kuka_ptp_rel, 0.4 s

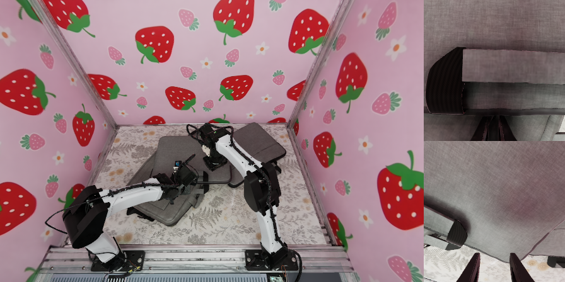R joints 32 119 110 -77 1 -1, 361 -90 121, 7 4 -100, 52 -85 0, 36. L joints -48 99 62 -34 -23 -46, 296 74 62, 50 2 -87, 3 -100 -1, 12. Camera -92 -88 879, 63 1 -78, 0 -100 -2

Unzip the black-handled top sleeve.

R: PTP_REL {A1 0.06, A2 -0.29, A3 -0.52, A4 0.10, A5 0.02, A6 0.04}
R: GRIP(35.6)
L: PTP_REL {A1 -0.56, A2 -0.86, A3 -0.96, A4 0.16, A5 -0.25, A6 -0.58}
L: GRIP(0.0)
